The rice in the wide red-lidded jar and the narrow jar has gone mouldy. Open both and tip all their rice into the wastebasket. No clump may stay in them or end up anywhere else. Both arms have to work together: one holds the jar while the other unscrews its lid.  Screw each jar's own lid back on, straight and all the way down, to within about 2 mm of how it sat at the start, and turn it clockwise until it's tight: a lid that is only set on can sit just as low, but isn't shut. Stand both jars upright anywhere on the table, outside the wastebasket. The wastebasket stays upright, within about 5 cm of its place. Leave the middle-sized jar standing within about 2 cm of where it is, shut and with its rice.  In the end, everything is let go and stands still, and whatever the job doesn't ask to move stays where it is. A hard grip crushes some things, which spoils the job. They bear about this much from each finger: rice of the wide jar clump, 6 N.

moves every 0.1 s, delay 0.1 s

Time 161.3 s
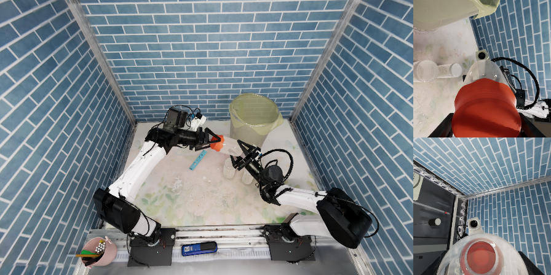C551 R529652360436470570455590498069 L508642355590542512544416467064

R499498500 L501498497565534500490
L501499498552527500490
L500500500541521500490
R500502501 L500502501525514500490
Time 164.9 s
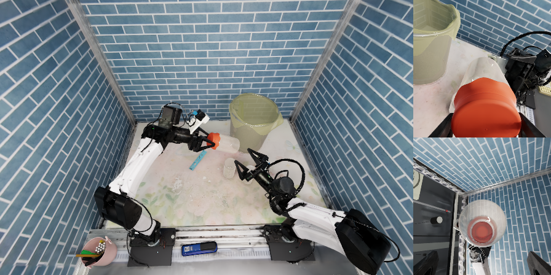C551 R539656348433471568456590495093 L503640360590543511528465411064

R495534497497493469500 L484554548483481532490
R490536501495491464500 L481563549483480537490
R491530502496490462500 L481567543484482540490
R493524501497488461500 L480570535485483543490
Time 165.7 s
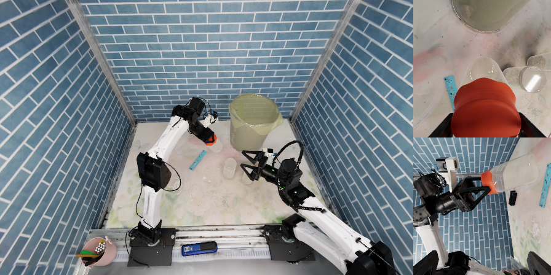C551 R538661349420513559510599492093 L501675385540590515567482428064

R509531494495484459500 L500561487491491531490
R512530492495482459500 L499548489494493523490
R516531491494480458500 L493530492496493515490
R520529489494479457500 L490520494497493510490
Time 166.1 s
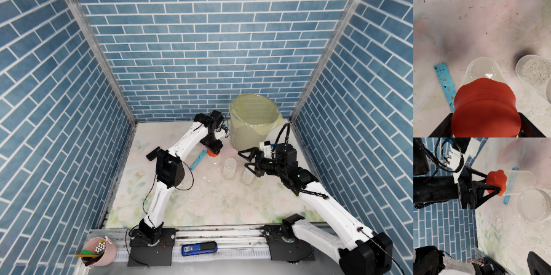C551 R540666352424544548546588491093 L506693381515599508570495428064

R524529489493477455500 L488516496497493507490
R530530490491476453500 L490513495496494506490
R534532490490474451490 L492507496497494505490
R537532490488473450490 L492503496498494504490
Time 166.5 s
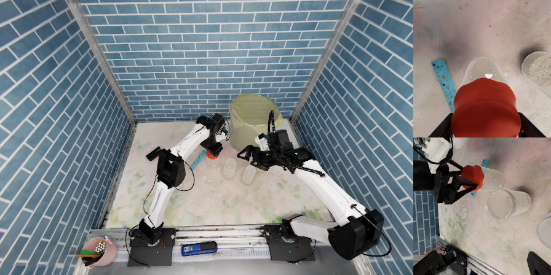C551 R544670354440573533577564500091 L505697381510599507571497429064

R537533490487471451494 L493503496498494504490
R536533490486470452500 L493504496497495504490
R531533490486472457500 L493503495497496503490
R527531491486474462500 L495503496497497502490
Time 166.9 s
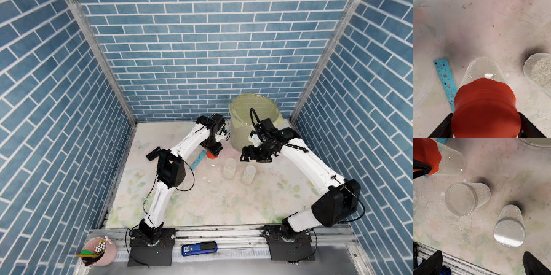C551 R550679358475596513596522519084 L504697381509599507573498432064

R521524490488480471500 L496503497498498502490
R516518491489484479500 L497502498
R514509490492490486500 L499502499
R511504491494493491500 L500502500
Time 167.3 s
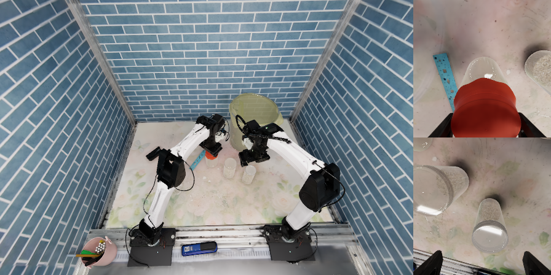C551 R552686358493600504595505531084 L503697380507600506574499433064

R509501491495494493500
R508500491495495494500
R507500491495495495500
R507501491495496495500
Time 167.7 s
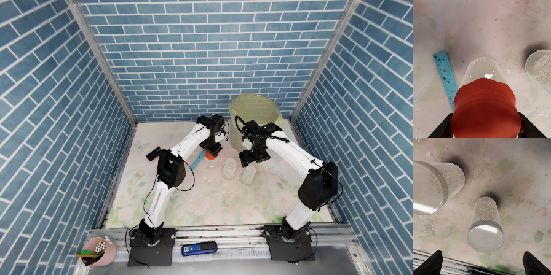C551 R553686358496600503594502534084 L503697380507600506574499433064

R505502492496497496500
R504502493497498497500
R502501496498499498500
R501500498
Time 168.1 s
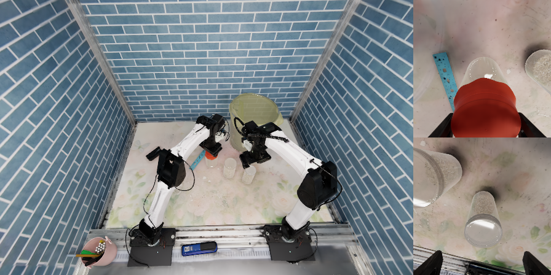C551 R554686356500600500593500536084 L503697380507600506574499433064

hold
hold
hold
hold
R499509502501500501500 L500501500500500500529
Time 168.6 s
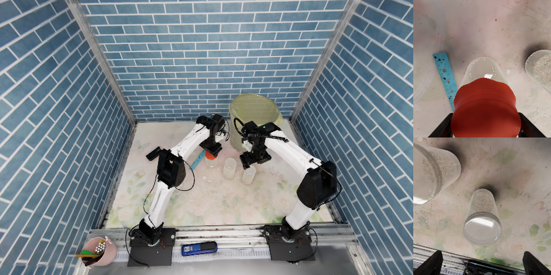C551 R554687355501600499593500536084 L503697380507600506574499433064

R498517503502500502500 L500501499500500500529
R499528500 L500501499500500500525
R500534497
R500526498502500501500 L498492497500500500500
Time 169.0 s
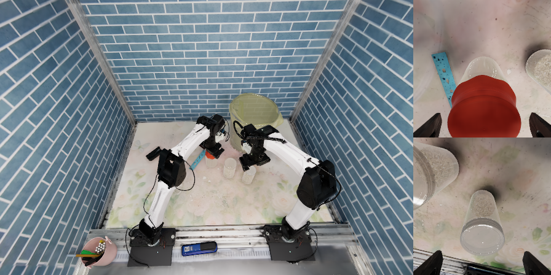C551 R555694354502600497593499537084 L503698380507600505574499433091

R499515501503500502500 L497487495499500501500
R497504503504500503500 L497480496500500500500
R498501502503500502500 L498475498
L497472496502500498500
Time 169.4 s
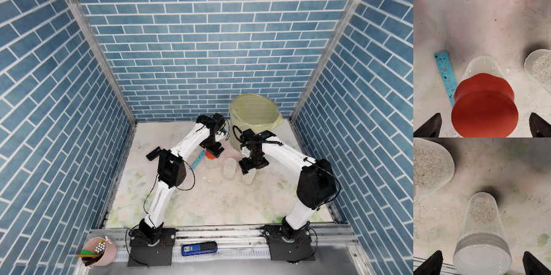C551 R555698355501600498593499537084 L503695380507600506574499433091

L495472494503500498500
L494475492502500498500
L494470492504500497500
R500499498 L495470493504500497500
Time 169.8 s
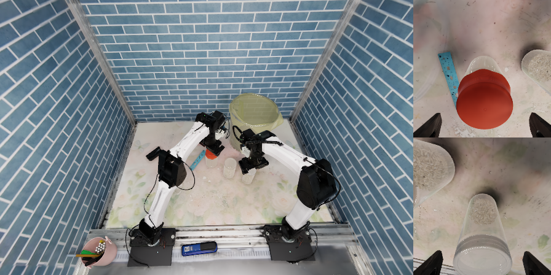C551 R555699355501600498593500537084 L503692380508599507574499433091

R500498499 L495471494504500497500
R500498499 L496476496504500497500
L497479496503500498500
L497479496503500497500
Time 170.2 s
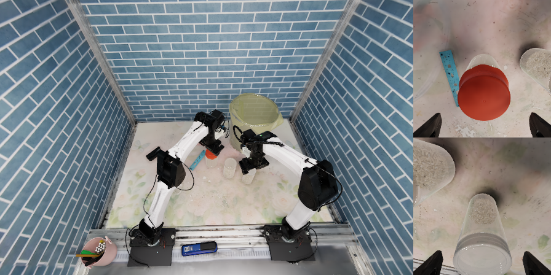C551 R555698354501600500593500537084 L503690379508599508574499433091

L497479497503500497500
L498480497503500497500
L498486498
L499494499
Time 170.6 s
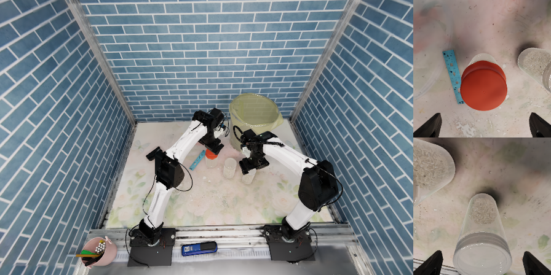C551 R555698354501600500593500537084 L502684378510599511574500433091

hold
L500503501
L500503502
L501503502
L501503501
L501503501
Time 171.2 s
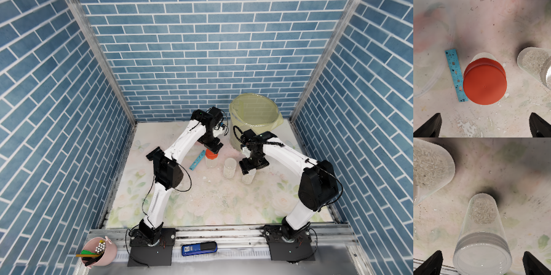C551 R555698354501600499593500537084 L502683378510599511575500433091

L501504501
L501504500
L501504500
L501504500
L501504500
L500504500
L500504500
L501504500
L500503500
L500502500
hold
